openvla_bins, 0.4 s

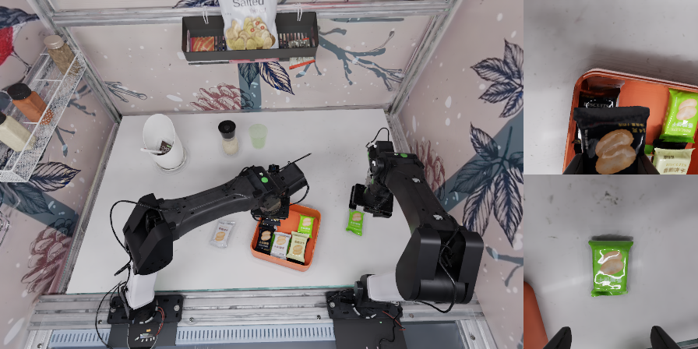R 302 108 819, 2 52 85, 96 24 -17, 60. L 33 107 827, 11 30 95, 99 7 -14, 39. Camera 866, -2 -52 -85

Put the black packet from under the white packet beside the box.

128 128 128 128 128 128 171 92 121 136 127 127 133 104
